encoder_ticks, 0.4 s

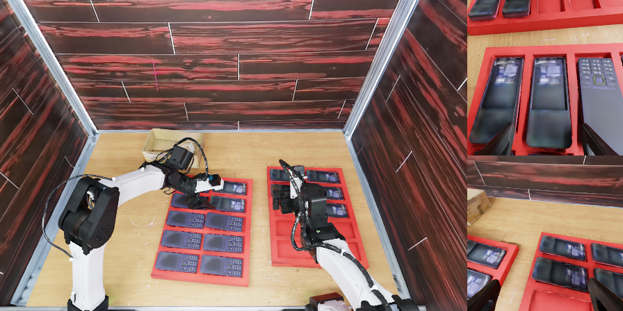R joints 9 62 29 9 -1 0, 347 -246 161, 89 15 -42, 17 -99 -1, 88. L joints -26 119 83 -30 41 60, 365 0 66, -2 -72 -69, -100 7 -5, 65. Camera -109 -79 879, 63 1 -77, 0 -100 -1
2156,2759,2373,2151,2039,2052,88,1750,3399,2989,1710,2510,2731,65

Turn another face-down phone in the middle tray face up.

2156,2759,2373,2151,2037,2049,89,1751,3425,2994,1706,2510,2732,64
